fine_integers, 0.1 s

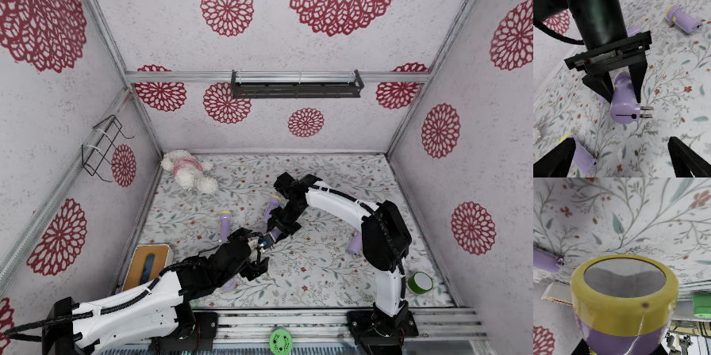R 245 28 123, -31 49 -82, -70 -69 -15, 36. L 187 80 179, 65 -50 -57, -75 -52 -39, 93. Camera -131 53 888, 64 -1 -77, -1 -100 0
24540,2795,12274,-25064,9776,6854,3556,18681,7965,17859,22767,-14941,14149,9324

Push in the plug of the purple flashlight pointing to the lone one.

24763,3109,12618,-24982,9679,6829,0,18789,7887,18049,22729,-14847,14226,9380
